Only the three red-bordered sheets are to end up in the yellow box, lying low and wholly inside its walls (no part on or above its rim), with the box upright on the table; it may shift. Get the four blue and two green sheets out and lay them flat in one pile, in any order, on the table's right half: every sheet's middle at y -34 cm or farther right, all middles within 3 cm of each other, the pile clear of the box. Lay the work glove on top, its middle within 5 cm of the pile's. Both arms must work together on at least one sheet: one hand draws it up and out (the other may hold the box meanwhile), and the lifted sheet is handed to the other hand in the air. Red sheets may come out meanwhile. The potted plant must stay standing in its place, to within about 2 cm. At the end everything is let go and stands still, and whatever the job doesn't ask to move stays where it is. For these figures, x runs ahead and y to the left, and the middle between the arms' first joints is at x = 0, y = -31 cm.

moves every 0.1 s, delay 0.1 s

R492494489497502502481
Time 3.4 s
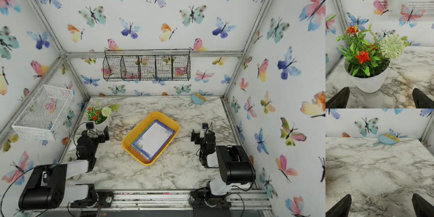C551 R558705372502535594600498499094 L400689367494520598600500506094

R484488478493505504481
R478482469491507505490
R479486463487510506500
R485500460481513506500
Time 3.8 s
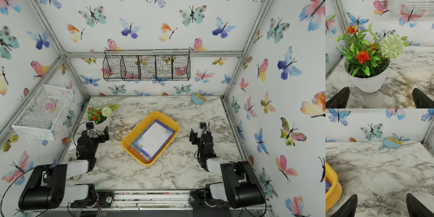C551 R550696367500534594600502499076 L400689367494520598600500506094

R489505460479515505500
R491502460479516504500
R492500459480516504500
R493496458481517503500
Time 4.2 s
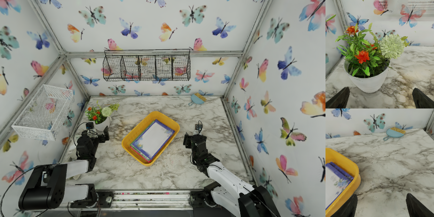C551 R540692356502547588599509493076 L400689367494520598600500506094

R491496459482517503500
R489495461483518503500
R490496464484518503500
R488500469483520503500
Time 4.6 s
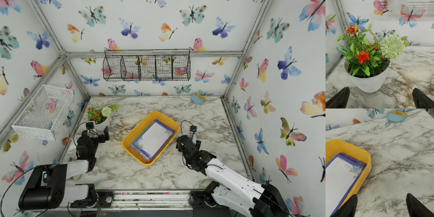C551 R530688346504562579598514484076 L400689367494520598600500506094

R485501473483521504500
R492502481487518502500
R488503485487517503500
R483505488485517504500
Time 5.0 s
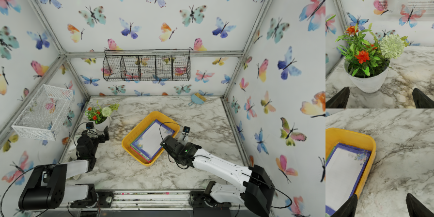C551 R521688340511574567594515468076 L400689367494520598600500506094

R483504491488513504500
R478508492487512505500
R477510492485512505500
R476509495486511504500
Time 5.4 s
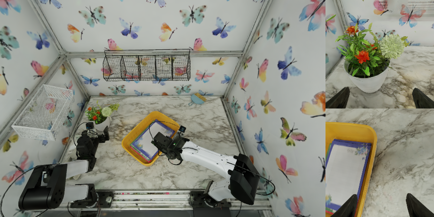C551 R513690339514582556588516455076 L400689367494520598600500506094

R472512495485511505500
R472514493484512506500
R478512493486510504500
R483519493488508503500
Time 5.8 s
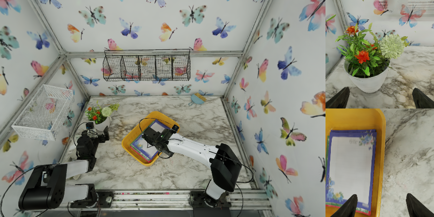C551 R501694341512589543581517444076 L400689367494520598600500506094

R489526492490506501500
R494520493493504500500
R496522495496503499500
R499521496
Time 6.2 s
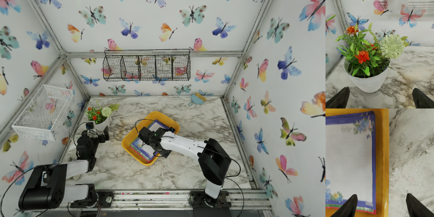C551 R496700340511593535578514439076 L400689367494520598600500506094

R502525496
R504522495498500497500
R504519495498500497500
R504515496
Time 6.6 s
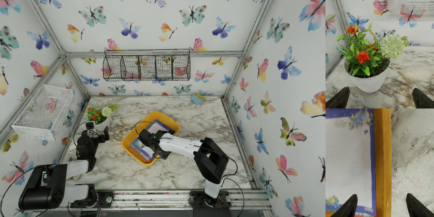C551 R496706340510593535577515438076 L400689367494520598600500506094

R505516496498500497500
R506516495498500497500
R506516495498500497500
R506515495498500496500
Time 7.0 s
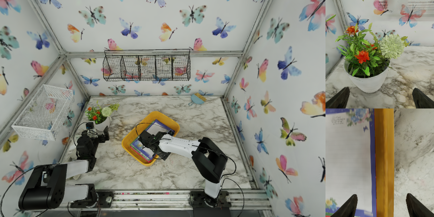C551 R495709341509593535577516438076 L400689367494520598600500506094

R506515495498500496500
R507513495498500496500
R508510494498500496500
R507507495498500496500
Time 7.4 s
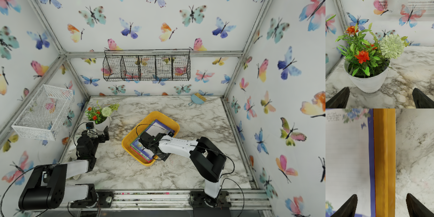C551 R495712341509593535577516438076 L400689367494520598600500506094

R507506495498500496500
R508506494498500496500
R508505494498500496500
R506504496498500496500
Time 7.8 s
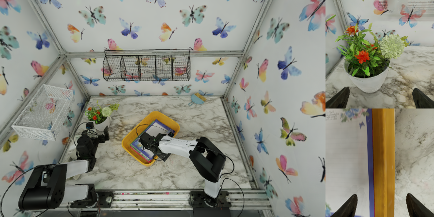C551 R495713340509593534577515438076 L400689367494520598600500506094

R504501497
R503500499
R501498500
R499497501
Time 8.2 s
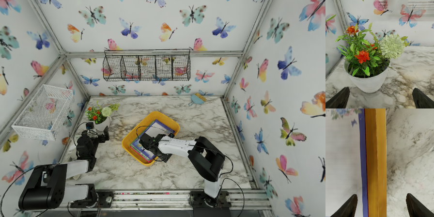C551 R497714339512594532577511438076 L400689367494520598600500506094

R499497502
R498497502
R498497502
R498497503
R498498502
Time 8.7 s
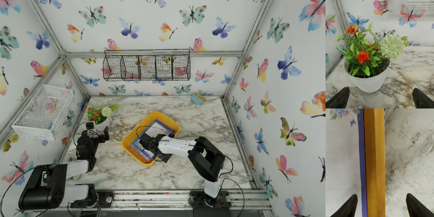C551 R497714339513594532577511437076 L400689367494520598600500506094

R499498502
hold
hold
R500499501501500500460
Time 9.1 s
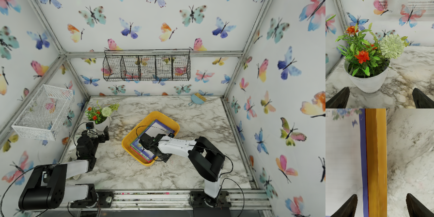C551 R497714339512594532577511437076 L400689367494520598600500506094

R500499501501500501460
R500499501501500501460
R500500500500500501464
R500500500500500501473
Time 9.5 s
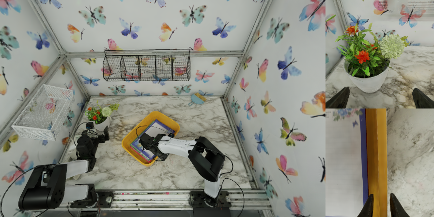C551 R497714339512594533577512437018 L400689367494520598600500506094

R500500500500499500493
R502501498499499499494
R502501498499499499494
R502501498
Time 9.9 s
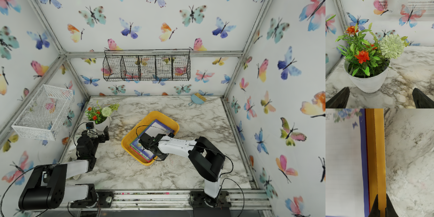C551 R496714340512593534576513437008 L400689367494520598600500506094

R502501498
R502501498
R502501498
R505500502499494499494
R508499506499489499494
R510498509499485499494
R510498512499483499494
R508499513499482499494
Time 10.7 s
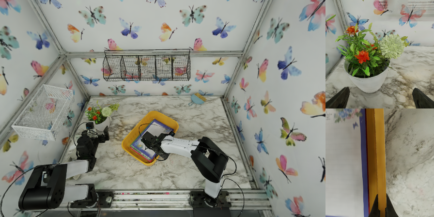C551 R498713342509593535581513444008 L400689367494520598600500506094

R506500513499481500494
R505500513499480500494
R504500513499480500494
R503500514499479500494
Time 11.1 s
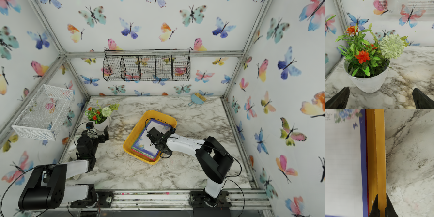C551 R502713346504593536589513456008 L400689367494520598600500506094

R502501514499479500494
R501502513499480500494
R500502511499482500494
R499502508499484500494
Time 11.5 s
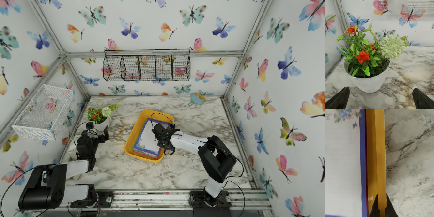C551 R504713352498593536595513471008 L400689367494520598600500506094

R498502505499488500494
R498503504499489500494
R499503505499489500494
R499504507499489500494
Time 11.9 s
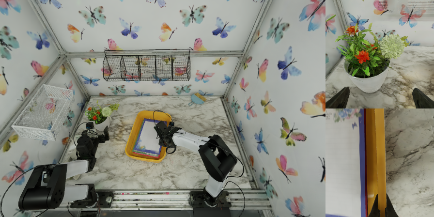C551 R504713354494593536597513481008 L400689367494520598600500506094

R500504507499489500494
R499505504499492500494
R498505502499494499494
R498505500498496499494
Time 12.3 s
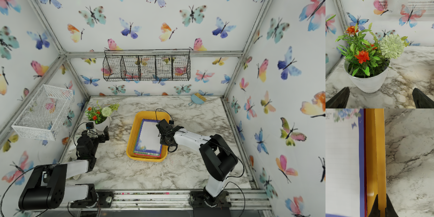C551 R505712356492593535598513488008 L400689367494520598600500506094

R498505500498497499494
R499505500
R498505501
R498505501
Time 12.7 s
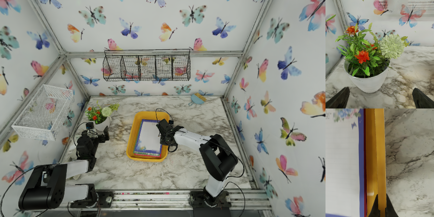C551 R505713356491593535599513490008 L400689367494520598600500506094

R498504501
R500504500
R501503499
R502503498
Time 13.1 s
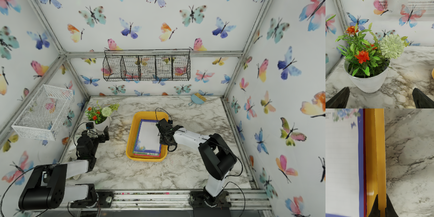C551 R504713357490593535599513492008 L400689367494520598600500506094

R502502498
R503502498
R503502498
R503502498
R503502498
R503502498
R503502498500501499534 L500500500500500500460
R502502498500501499534 L500500500500500500460
R500500500501501501523 L500500500500500500460
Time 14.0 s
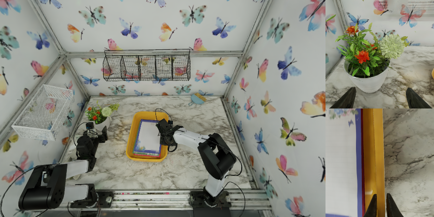C551 R505715355493595532599510492028 L400689367494520598600500506066

R494493507504501504500 L500500500500500500464
R492491509505501505500 L500500500500500500473
R492491508505501505500 L500500500500500500491
R493491507504501505500
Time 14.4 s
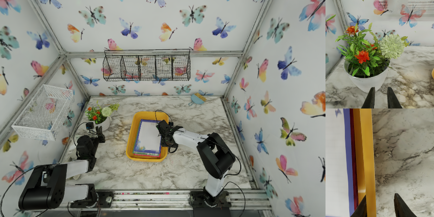C551 R506716354495595530599508491040 L400689367494520598600500506020

R495492505503501504500
R497493503502500503500
R497479501
R498467500
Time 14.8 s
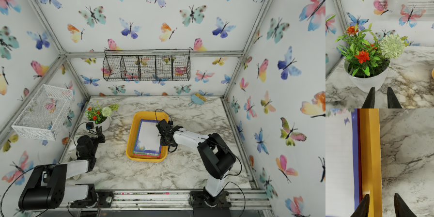C551 R505715356493594533599511492040 L400689367494520598600500506020

R499465500
R501459499
R506460494
R507468492496500498500
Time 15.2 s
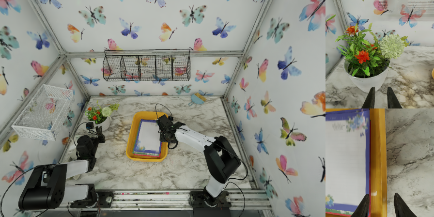C551 R504703357490593536599514492040 L400689367494520598600500506020

R513472488497500502500 L511498490495501500500
R520477485497500506500 L522496479490501500500
R526478483497499509500 L529494471486501500500
R520485485497498507500 L519501476486499500500
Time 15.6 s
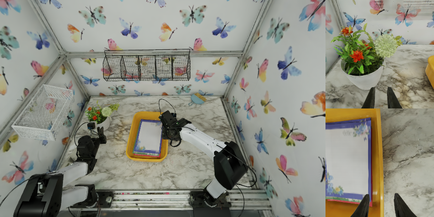C551 R508693356487592538598518490040 L406686364498522598600501502020

R519490483497496508500 L514513475480496500500
R522494481497495510500 L516519471477496501500
R528492478497495513500 L523514465476497501500
R520490485499496511500 L513506472483496501500
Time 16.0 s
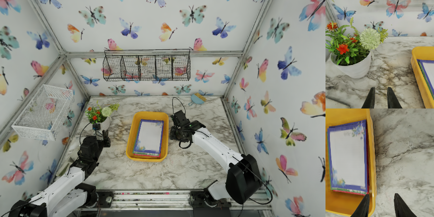C551 R515688352479590538596526490040 L414685358501533594600500499020

R517487484500494512500 L511508474481494502500
R519490481498493513500 L514512474479494502500
R525490477498494514500 L522507473479495502500
R527486476499494516500 L523505479480495502500
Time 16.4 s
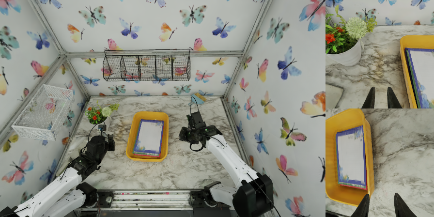C551 R527683348468585542591540488040 L425683349505549587600499495020

R524485474499491517500 L522508484479494503500
R521486474499490517500 L521509487480494503500
R507492479498489513500 L524508494480494502500
R494497483498489509500 L526507499481495502500
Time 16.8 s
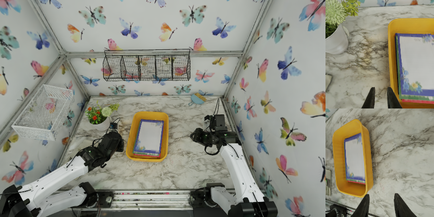C551 R540677343458579546584552487040 L437685346505566575600500494020

R487500488498489506500 L527505504482496501500
R489501492498492505500 L530508507482498500500
R492501494498494504500 L531509509481499500500
R493501495498495503500 L532509510482500500500
